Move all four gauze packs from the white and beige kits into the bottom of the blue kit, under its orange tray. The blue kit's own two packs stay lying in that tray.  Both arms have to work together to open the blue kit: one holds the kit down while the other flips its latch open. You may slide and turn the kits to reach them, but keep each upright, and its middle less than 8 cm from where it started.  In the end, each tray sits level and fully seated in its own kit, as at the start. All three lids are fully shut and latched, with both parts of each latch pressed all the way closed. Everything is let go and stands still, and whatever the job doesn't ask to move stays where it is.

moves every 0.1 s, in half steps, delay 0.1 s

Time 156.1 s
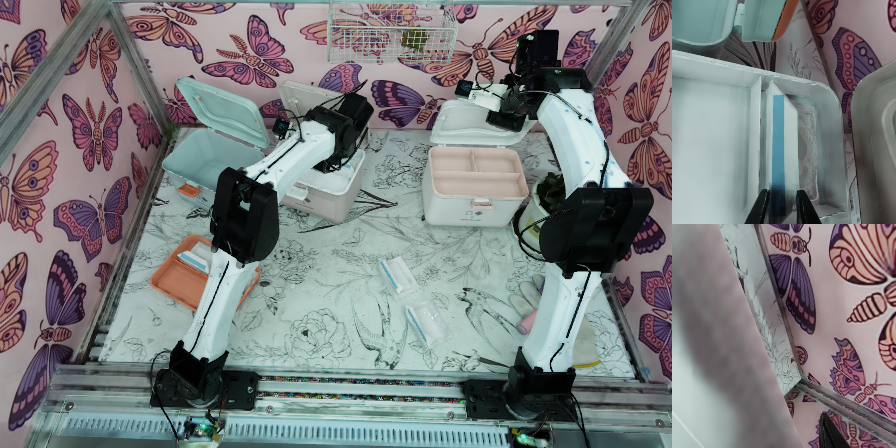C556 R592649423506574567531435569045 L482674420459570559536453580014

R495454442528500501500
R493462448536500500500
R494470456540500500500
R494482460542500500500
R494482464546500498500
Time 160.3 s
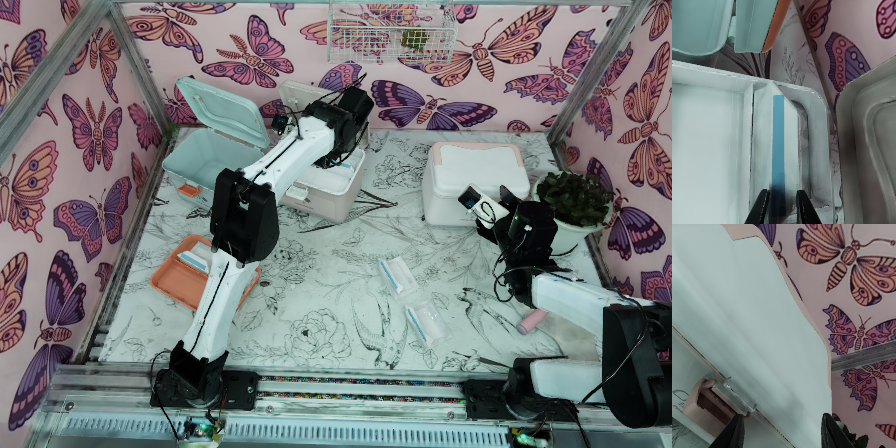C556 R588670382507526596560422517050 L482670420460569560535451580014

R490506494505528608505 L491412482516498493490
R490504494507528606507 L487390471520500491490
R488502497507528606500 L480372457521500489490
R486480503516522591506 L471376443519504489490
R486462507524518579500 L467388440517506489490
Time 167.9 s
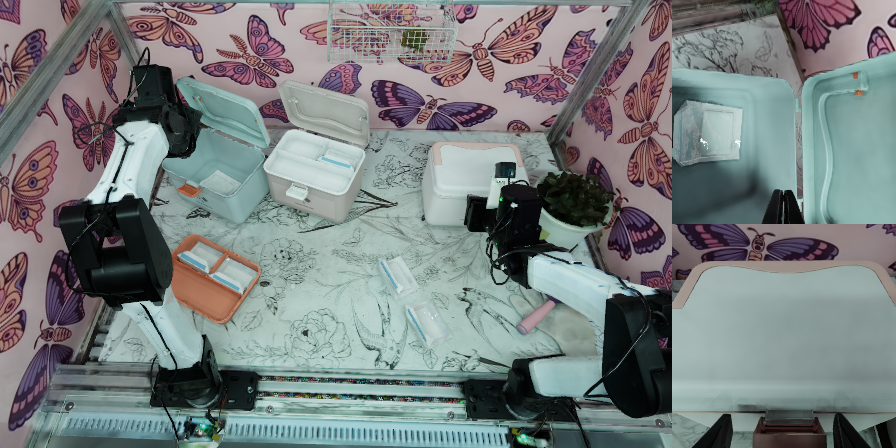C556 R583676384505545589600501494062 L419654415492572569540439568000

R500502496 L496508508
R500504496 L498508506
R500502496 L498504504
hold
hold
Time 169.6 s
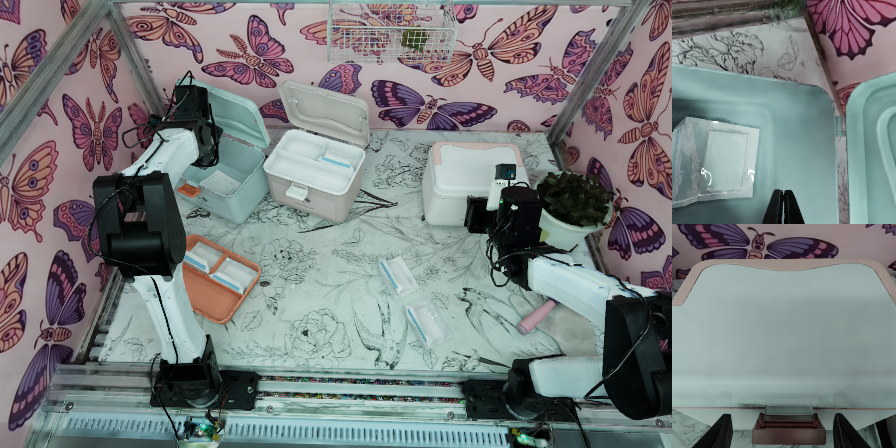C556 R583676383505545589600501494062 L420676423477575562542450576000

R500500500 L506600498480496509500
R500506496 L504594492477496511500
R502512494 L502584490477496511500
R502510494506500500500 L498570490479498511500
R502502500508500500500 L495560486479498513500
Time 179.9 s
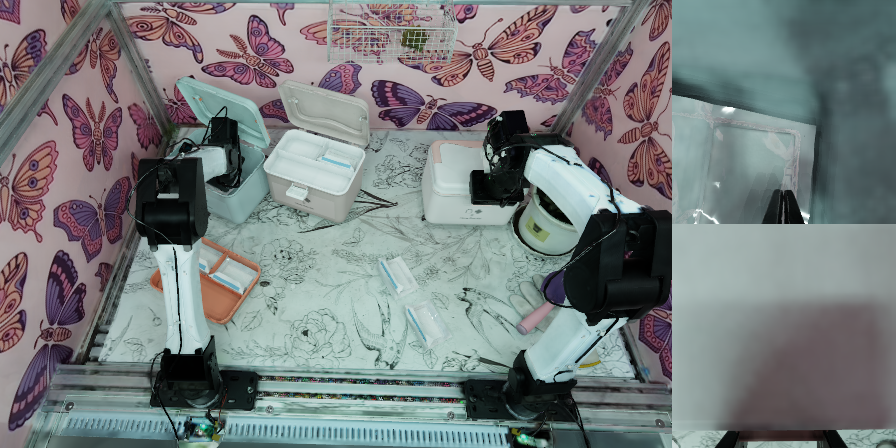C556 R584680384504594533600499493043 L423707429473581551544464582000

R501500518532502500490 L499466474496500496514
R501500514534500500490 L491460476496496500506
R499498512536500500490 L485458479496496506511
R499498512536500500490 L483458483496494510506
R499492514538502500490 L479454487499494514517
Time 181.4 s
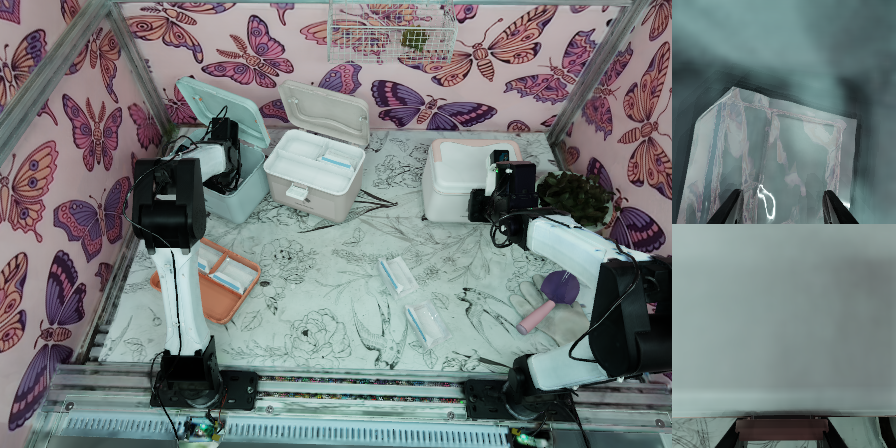C556 R585682387505567574600500494043 L420705421465584541544477587046

R499510484 L496452510508500506500
R499510484 L496462508506500504500
R499510486 L498482504
R499510488
R500510490 L500508496
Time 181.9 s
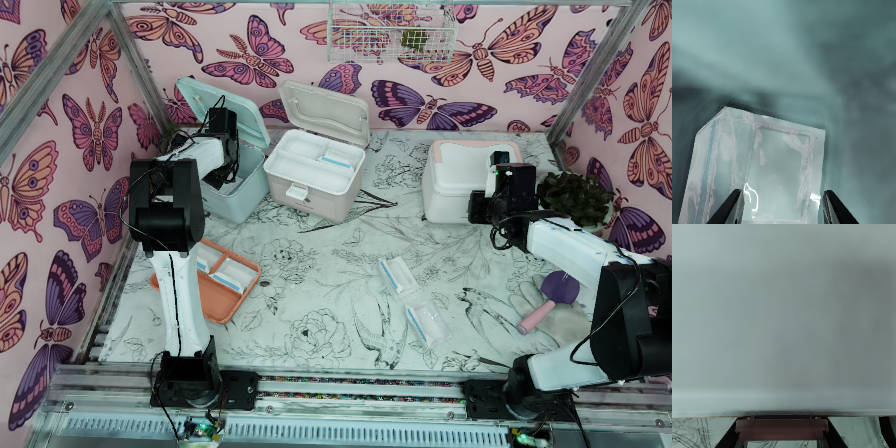C556 R585682386505567574600500493043 L419697423462581545545474585046

R500510492 L502508498
R500510492 L502508498
R500510494 L500508500
R500510494 L500508500
R502510494 L502506500
R502508494 L500506500
R502508494 L500506500
R502508496 L500506500
R500506496 L500506500
R500506496 L500506500
R500506496 L500506500
R502506498 L500506500
R500506498 L500506500
R500506498 L500506500
R500506498 L500506500
R500506498498500500515 L492506490492498506500
R500506498498500500515 L483508481485498515500
R500486504518500499513 L477506479481498519500
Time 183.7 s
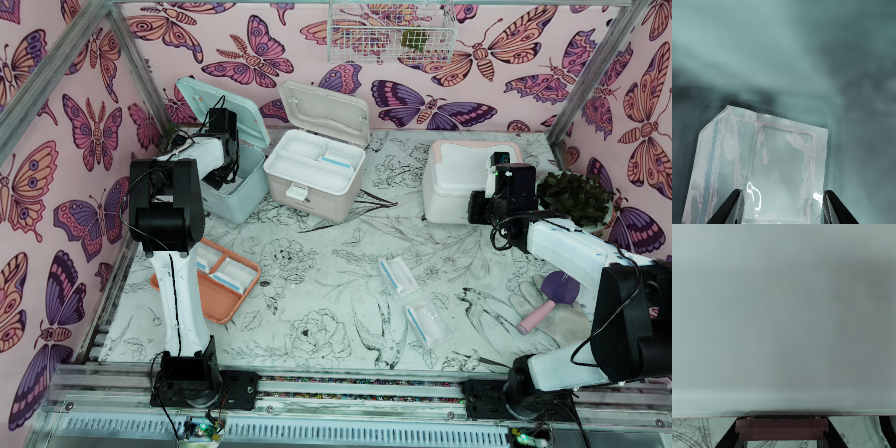C556 R585683385506569572600501492049 L419698422462581544545475586046

R499444530550496494500 L473506481481498521500
R498420536568496493500 L475506481483498521500
R494398540578494492500 L475506481483496519500
R494392538578494490500 L477506483485496519500
R498398532576496488500 L477506485485498519500
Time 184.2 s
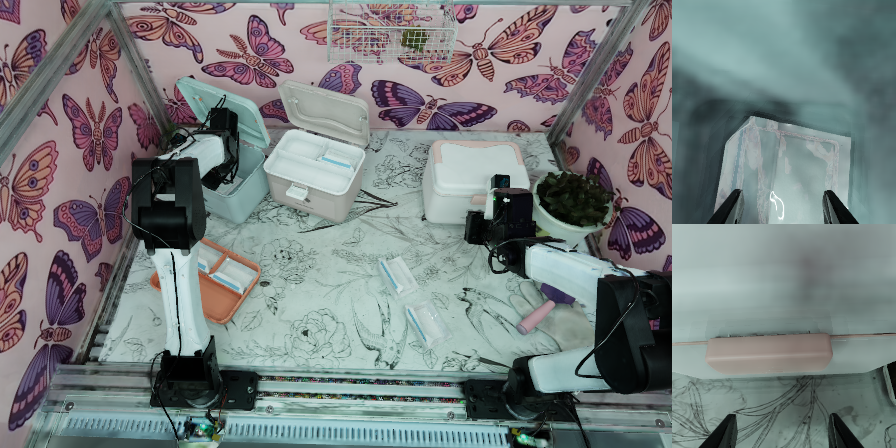C556 R585690378505565576599504490056 L416698420455581537547486587046

R499416524564496489500 L479508483485498519500
R499430518553496487500 L481508483487498517500
R499424526545496488500 L481510485487498517500
R498416534541496486500 L483508485487498517500
R500410540539496486470 L483510487487498517500
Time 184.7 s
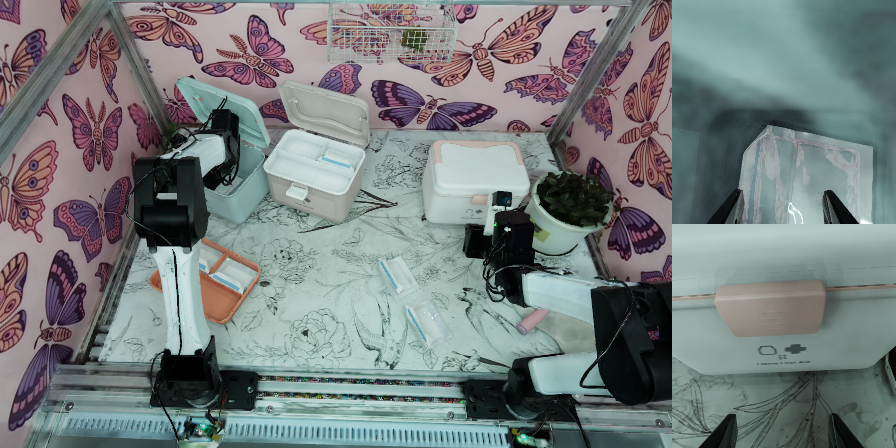C556 R584692375505554584599505491056 L413699418449580532547495588046

R500414538537496486470 L487512487489498515500
R500418536535496488485 L489508489491498510500
R502420534535496488500 L494504492494500508500
R499428530531496488500 L494502494494500508500
R499440526526498491500 L494502494496500506500
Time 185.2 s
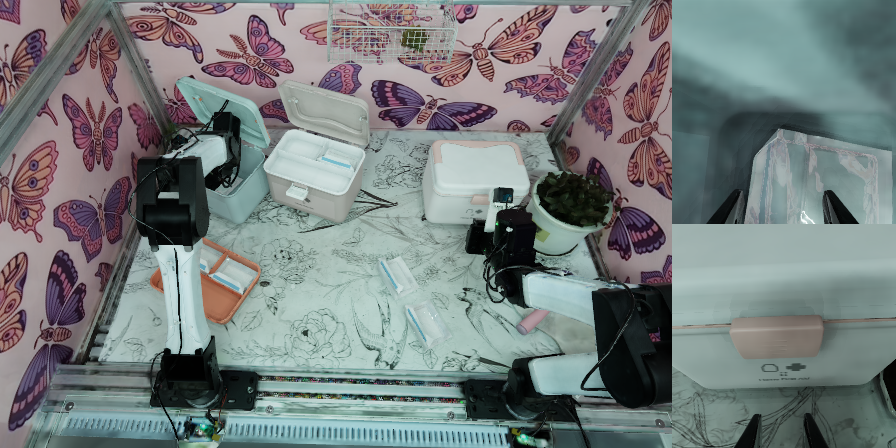C556 R584688377506548588600503492027 L412700417446579528547501588046

R499456520520498495500 L496502494496498506500
R499466516514500497500 L496502494496498506500
R499476512510500500500 L498504496
R500484508
R498492506
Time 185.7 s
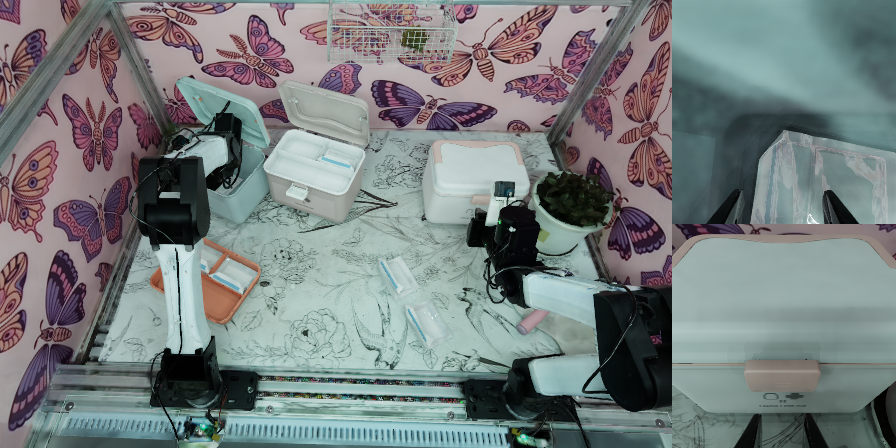C556 R584682380507540592600500493027 L411700417443578527547504588046

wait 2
R500504498
R500506498
R500506498
R500506498
R500504498
R500504498
R500504498
R500504498
R500504498
R500504498
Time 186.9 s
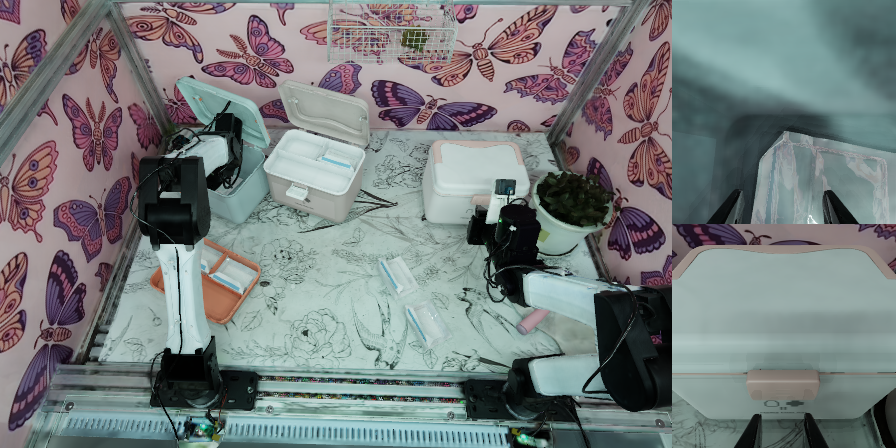C556 R584681381507538592600500493027 L411700417443577526547504588046

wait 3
L496504502
L494510506
L492520506
L494528506
L496536502
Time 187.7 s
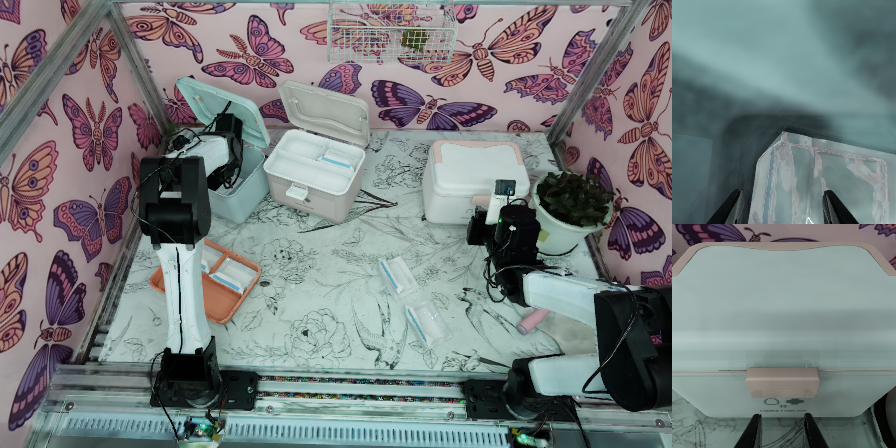C556 R584681380507539592600500493027 L411701417442577526546504589046

L496540498498502498500
R498498502502500502500 L500532496
R498494502 L502526498498502494500
R498494506504498502500 L506520500500502492500
R500496510 L508516502502502492500
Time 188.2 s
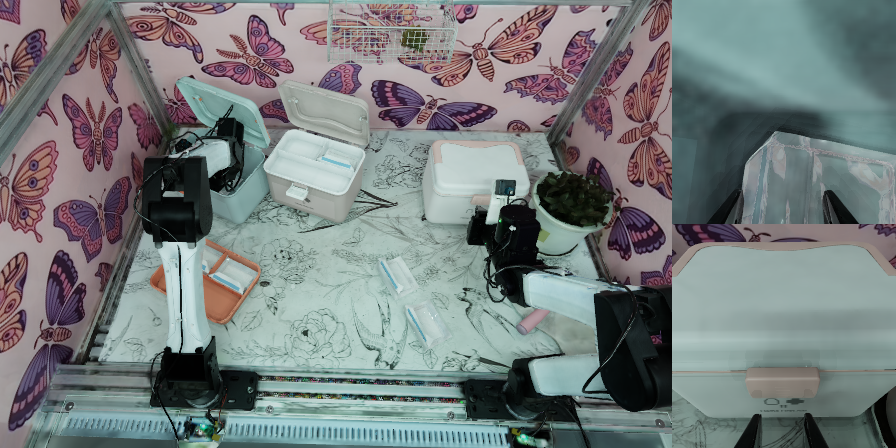C556 R584681380507539592600500493027 L412705418443578527546504588046

R501500514 L508510506504502490500
R501504516 L510504508506500490500
R501504518 L511496511507500488500
R501498518 L513488515509500488500
R501492518 L513482517511502487500
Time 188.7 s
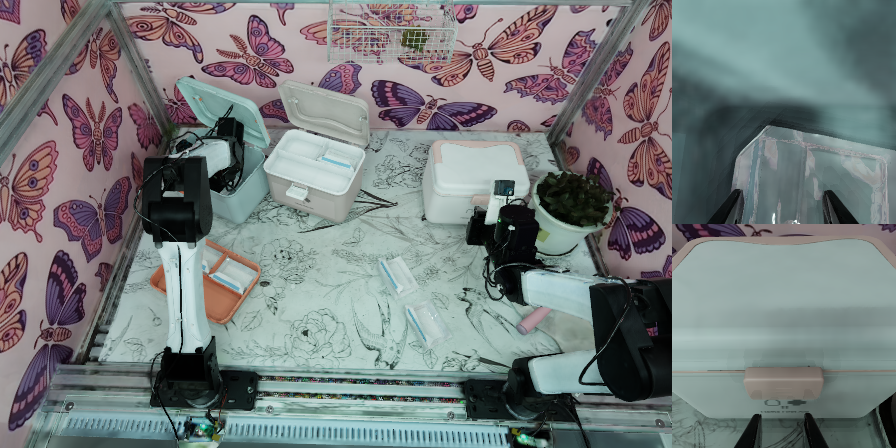C556 R584682381506539592600501494027 L413705419446579528547500588046

R501490518 L515478517513502487500
R501494518 L515474517515502485500
R501496516 L517468521519502485500
R501498516 L515464519519502485493
R501500514 L515462515521502487493
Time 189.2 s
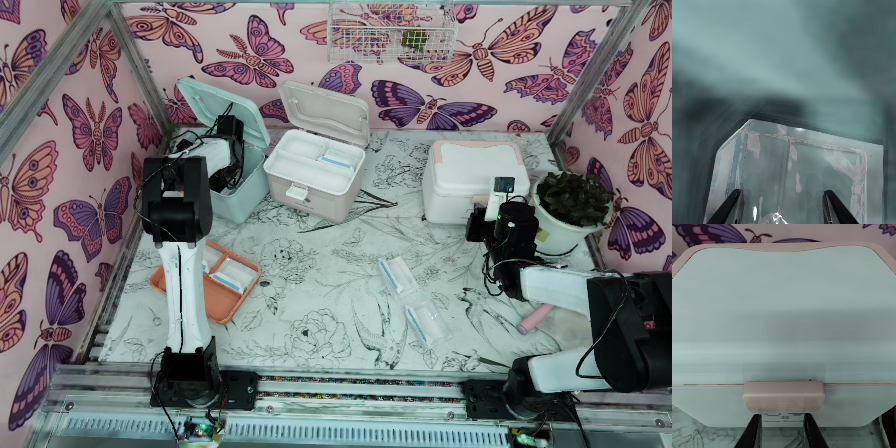C556 R584682383505539592600501494027 L415705421451581531547494588045

R501500514 L513458511521502487490
R501500512 L513456511521502487494
R501498512 L511462511521502487489
R501498512 L508468510519502487491
R500498510 L506478500515502487487
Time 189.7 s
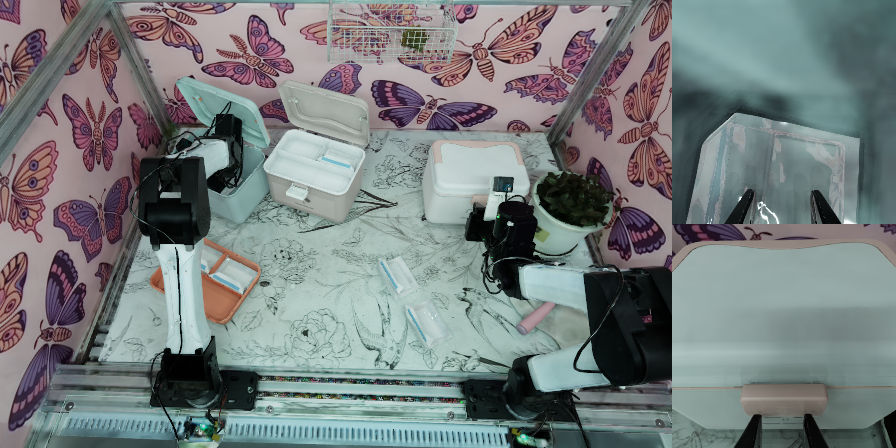C556 R584683384505539592600501494027 L417704422455581537547486587029

R500498510 L504480496513500489491
R502498510 L500476498512500491495
R502498510 L498470504514500493500
R502498508 L496466506514500495500
R500496506 L494466504512500495500
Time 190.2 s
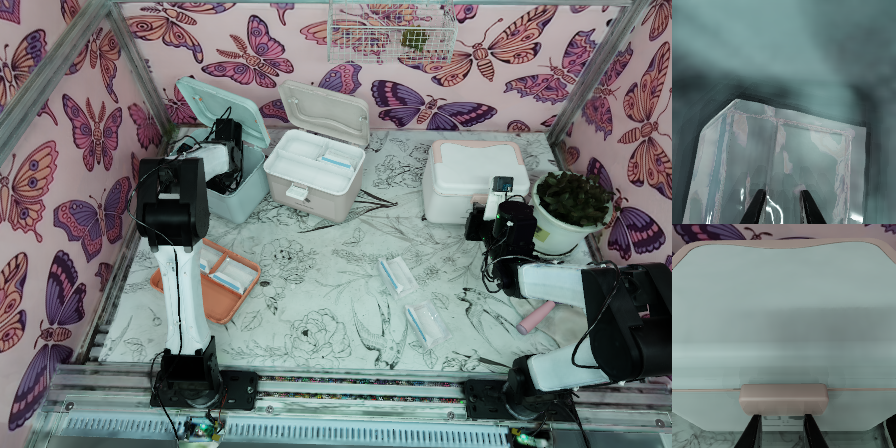C556 R584683385505538592600502494027 L418706421458582538546483587019

R500494504 L494466504510500496500
R500494504 L494468504510500496500
R500494502 L496470504510500498500
R500496502 L498482504506500498500
R500496502
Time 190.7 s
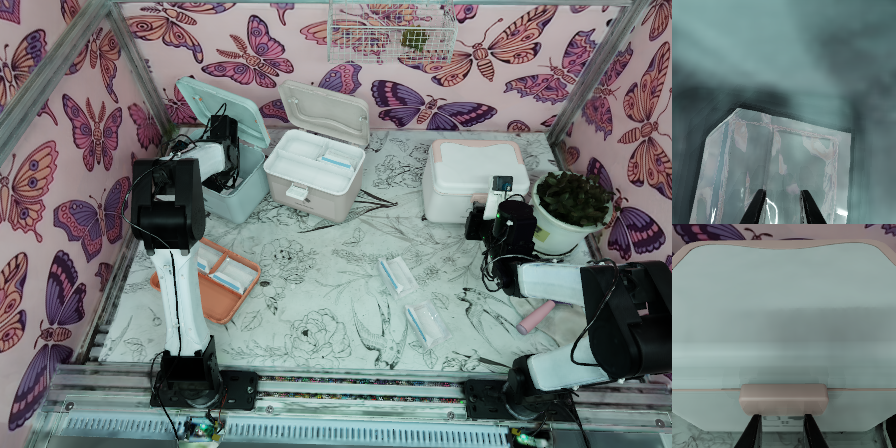C556 R584683385505538592600501494027 L418702421459581542546478586019

R500496502 L502508500
R500496502 L500508498
L500508498
L500508498
L500508498
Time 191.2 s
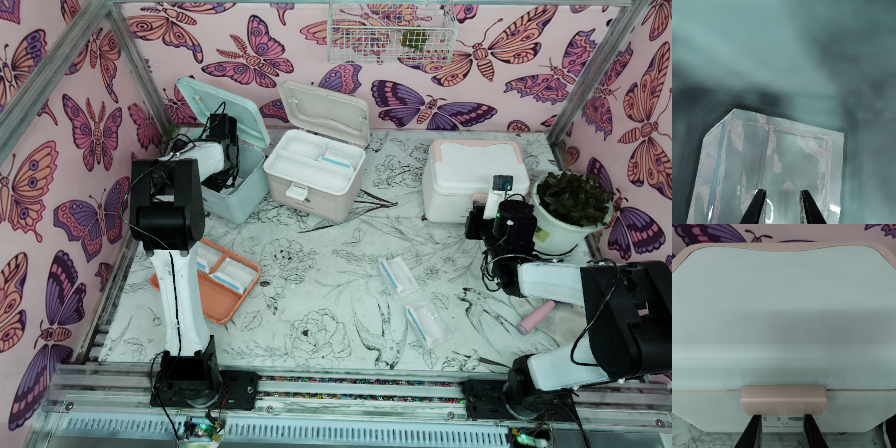C556 R584683385505538592600501494027 L418701422460581543546477586019

L500506498
L500506498
L500506498
L500506498
L500506498
L500506498
L500506498
L500506498
L500506498
L500506498
L500506498
R501506482488500499500 L489504489489498513512
R500512464478500499500 L479502479479496523512
R502502452476500499500 L477494485477498527519
R501500446476500499500 L480482495481500527513
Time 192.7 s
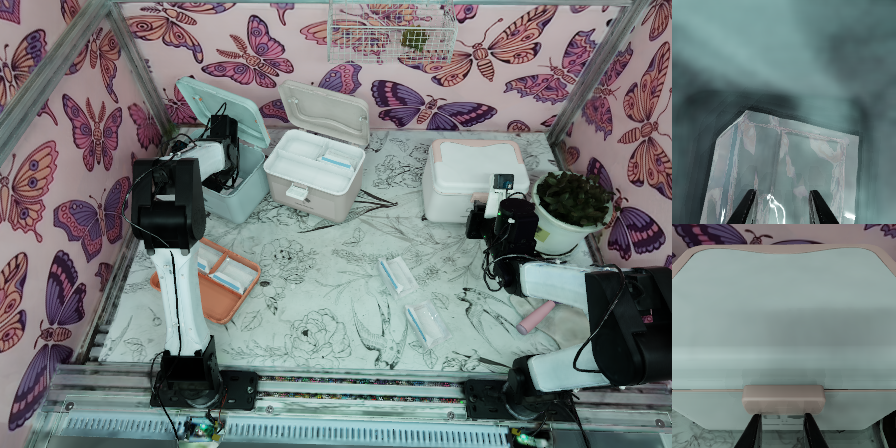C556 R585681384505539592600501494027 L416702420456581538545483588032

R499506444474498499500 L482480497483502527511
R497510444472498499500 L482486493485502525505
R501512438472498499506 L481494487483504525500
R505512432474498501506 L479500483483504523500
R508512427474498501509 L481500487485504521500
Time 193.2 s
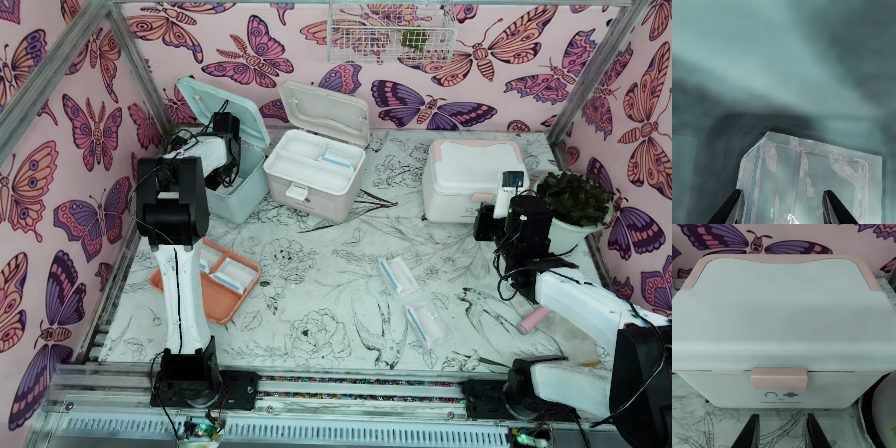C556 R585674377505543590600500495031 L412701419446578530545497589046

R510514427474498501507 L482500491487502517500
R510514427472498501510 L488504495491502512500
R510514427472496501507 L492504498494502510500
R510514425472496499509 L498502502496504508500
R508516424472494499506 L498502502498504508500
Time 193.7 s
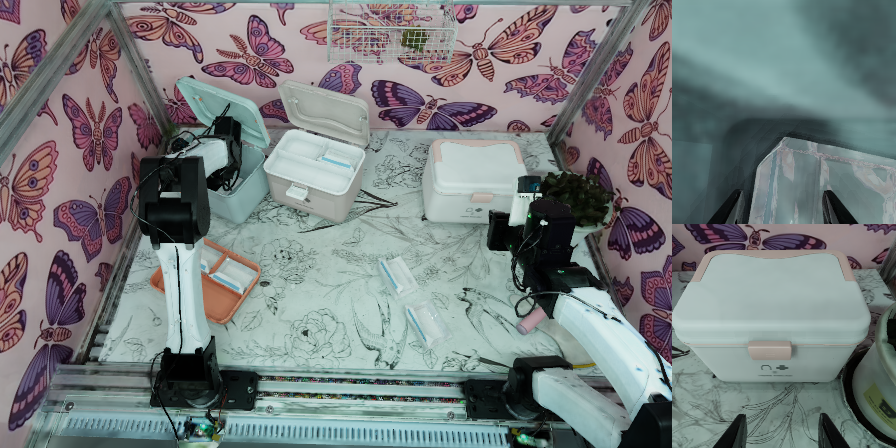C556 R588668367504548588600501495046 L410703417442577526546504589046

R506516422472494499510 L498508504498504506500
R506516422472492499507 L498514502498502506500
R504514422472492499510 L500520500498502506500
R504512422472492501507 L500522498496502506500
R508500427480496501510 L500522496496502506500
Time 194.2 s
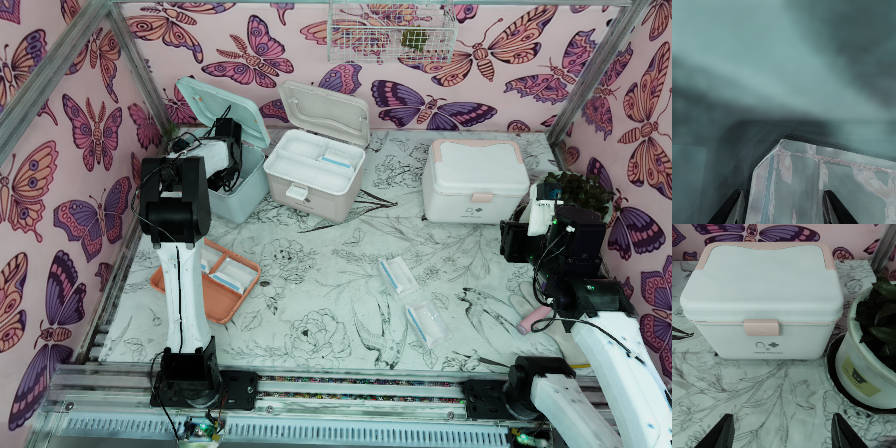C556 R591663357504552585600501495061 L410704417441576527546504589046

R515488435486500501507 L500520496496502506500
R508500452488498501500 L500514496496502504500
R498514466486496501500 L500508498
R491532476484494501500 L500504500
R489534481484496501500
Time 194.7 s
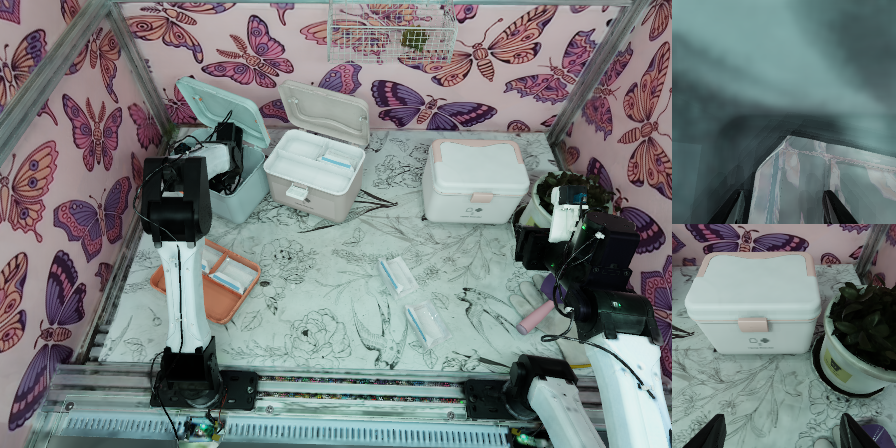C556 R595656350505551586600500494070 L410707417441576526546505589046

R491530482486496501500
R493528484488498501500
R495524486490498500500
R496518490492498500500
R496514492
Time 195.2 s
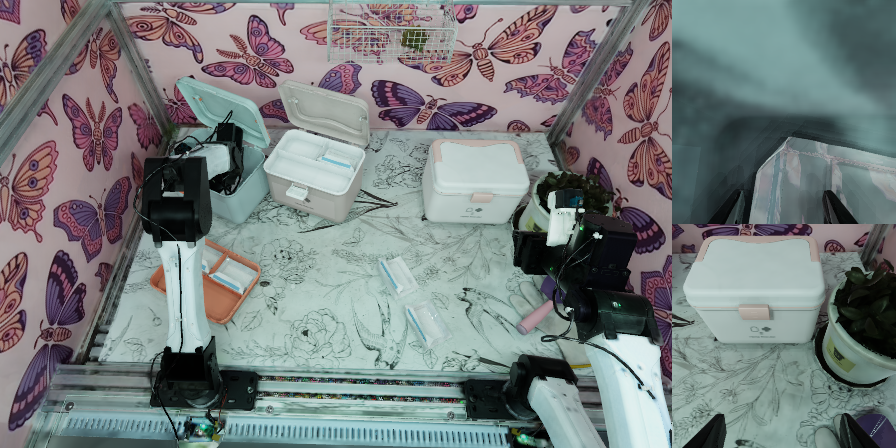C556 R594659348504555583600500494070 L409707417440576526546506589046

R498510496
R498506498
R500504500
R500504500
hold
hold
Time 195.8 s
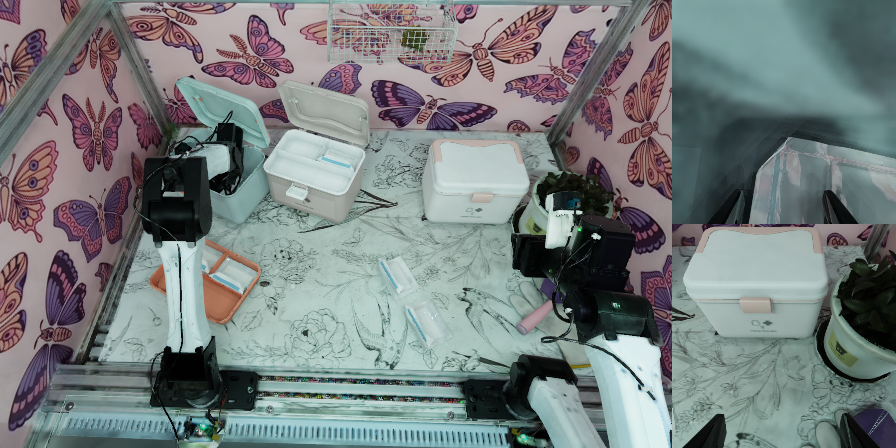C556 R594660347504557582600500495070 L409707417440576526546507588046

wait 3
L504500502504500498500
L506500508506500496500
L508500510508500494500
L511498511510500492500
L513498513511500489500
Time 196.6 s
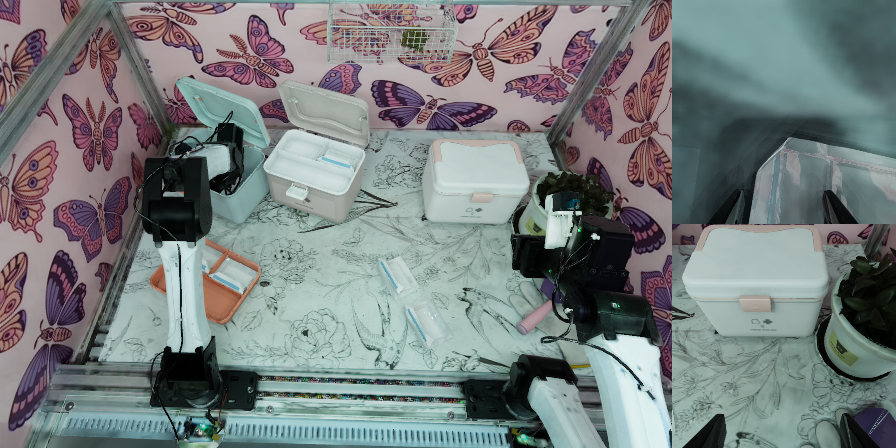C556 R594660347504557582600500495070 L409707417439575526546506588046

L515498513511500487500
L517494515511502485500
L521490517513502483500
L523486519515502481500
L525482521517502479500
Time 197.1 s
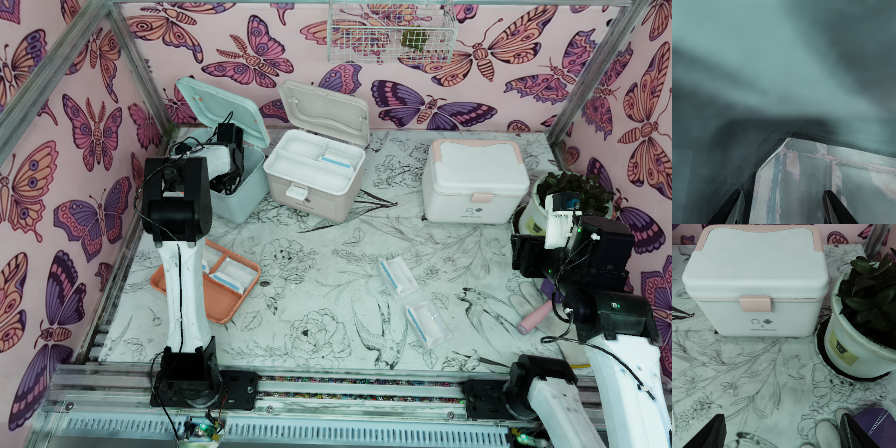C556 R594660347504557582600500495070 L410707418440575528546504589046

L525476523519502477500
L527472525521502477500
L527468523521502477500
L523460521521502479500
L521460519519500481500
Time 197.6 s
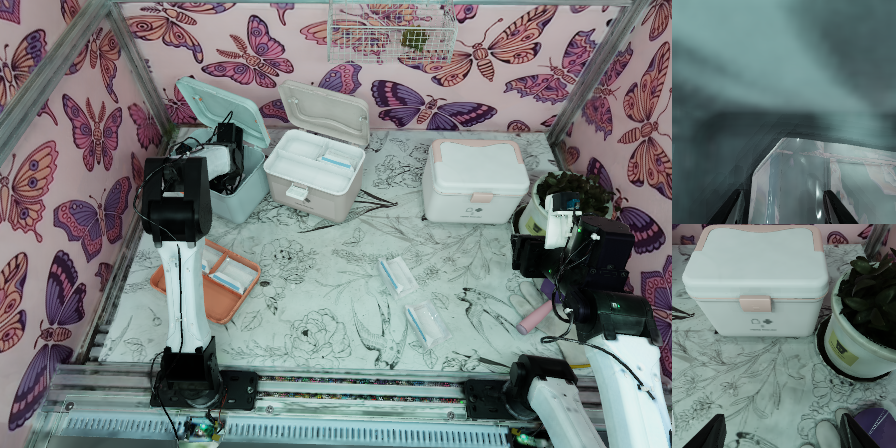C556 R594660347504557582600500495070 L411708419444577530547499588046

L519460517517500483500
L515460517517500487500
L515462517517500487500
L513462517515500487500
L513462517515500487500
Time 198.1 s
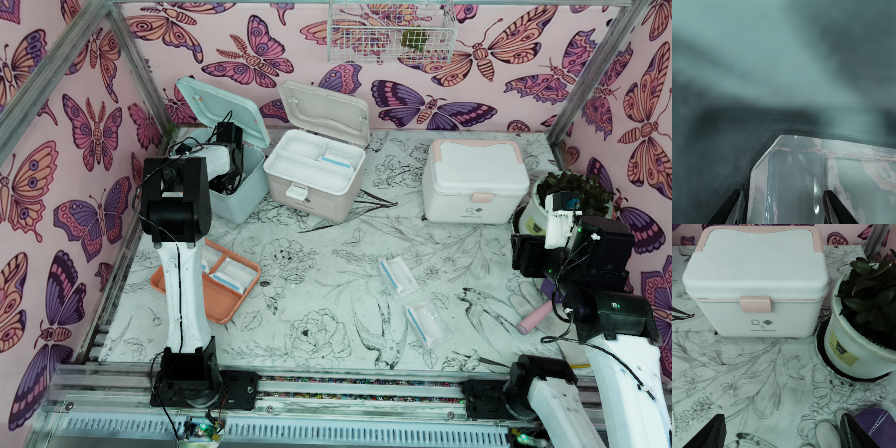C556 R594660347504557582600500495070 L412708419446578532547496588046

L511464515514500491500
L507468514512500493500
L505480512510500496500
L500492506
hold
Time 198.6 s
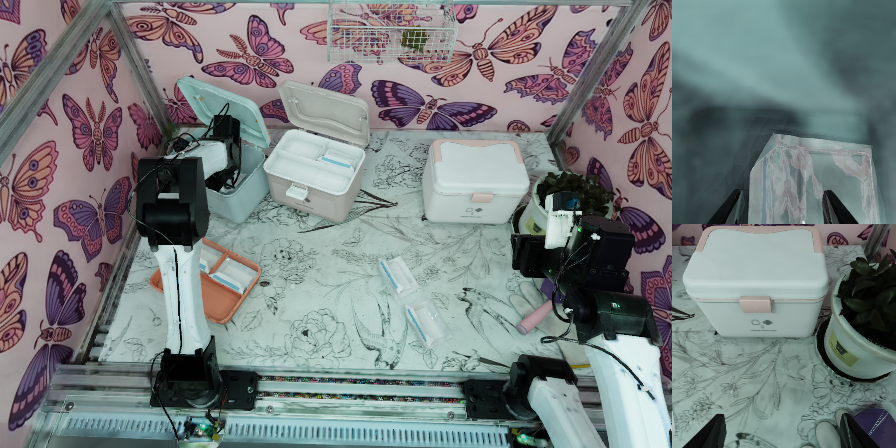C556 R594660347504557582600500495070 L414703422451579537546487588046

L498506498
L496506498
L498506496
L498506496
L498506496
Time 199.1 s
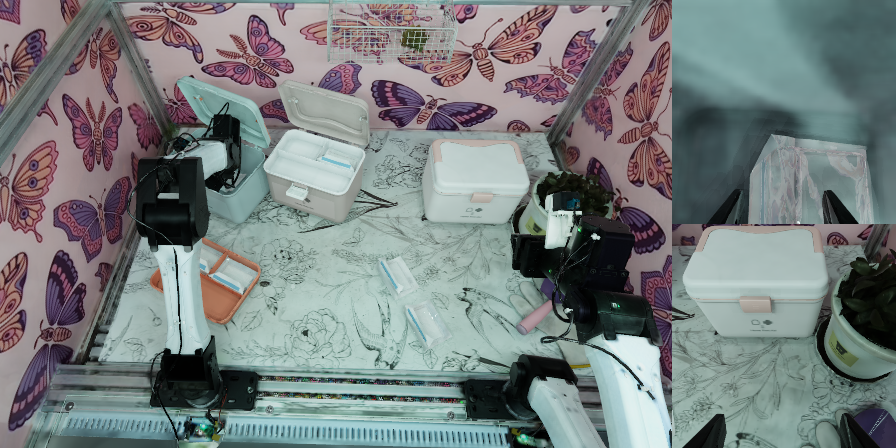C556 R594660347504557582600500495070 L414702422451578538546486588046

L496504498
L498504498
L498504498
L498504498
L498504498
L498504498
L498504498
L498504498
L498504498
L504500502500500498495
L508498504504500494495
L512494507506502492491
L515490511509502490494
